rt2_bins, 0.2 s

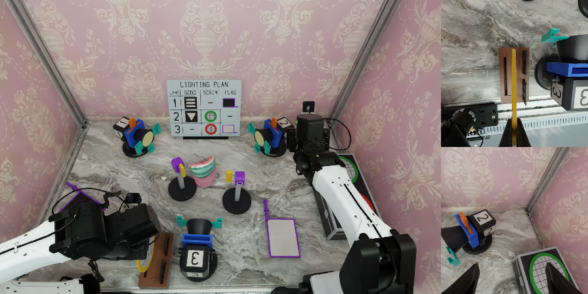R 426 -327 270, 82 -34 -46, -25 -94 24, 72. L 103 159 205, 28 -8 -96, -5 -100 7, 4. Camera -127 -39 879, 63 -1 -77, -1 -100 1

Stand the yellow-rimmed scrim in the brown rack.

0 128 106 118 141 134 118 38 126 132 115 131 126 127 255
